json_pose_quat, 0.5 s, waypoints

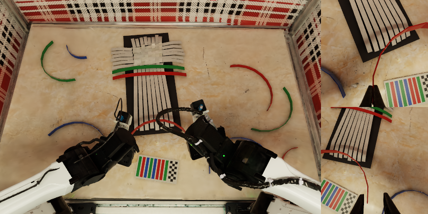R 220 -104 167, 60 19 -78, 31 -95 1, 30. L 208 108 100, 52 -24 -82, -32 -95 7, 1. Camera -2 8 859, 40 -1 -92, -1 -100 1
{"right": {"position": [0.220, -0.104, 0.167], "rotation": [0.047, -0.930, -0.152, -0.331], "gripper": 0.030}, "left": {"position": [0.208, 0.108, 0.100], "rotation": [0.083, 0.943, -0.142, 0.288], "gripper": 0.001}}

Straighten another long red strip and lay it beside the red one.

{"right": {"rotation": [0.047, -0.930, -0.151, -0.331], "gripper": 0.031}, "left": {"position": [0.219, 0.101, 0.119], "rotation": [0.097, 0.934, -0.128, 0.320], "gripper": 0.000}}
